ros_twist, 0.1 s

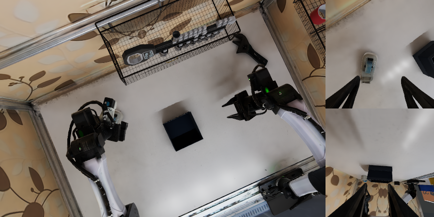R 385 -192 113, 4 60 -80, -100 1 -4, 41. L 518 230 129, 18 -29 -94, -58 -80 14, 83. Camera 451 61 976, 5 -3 -100, -40 -91 0

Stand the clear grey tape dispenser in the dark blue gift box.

right_twist: {linear: {x: 0.000, y: 0.000, z: 0.000}, angular: {x: 0.00, y: 0.00, z: 0.00}}
right_gripper: {position: 0.040}
left_twist: {linear: {x: 0.012, y: 0.016, z: -0.003}, angular: {x: 0.04, y: -0.11, z: -0.20}}
left_gripper: {position: 0.084}
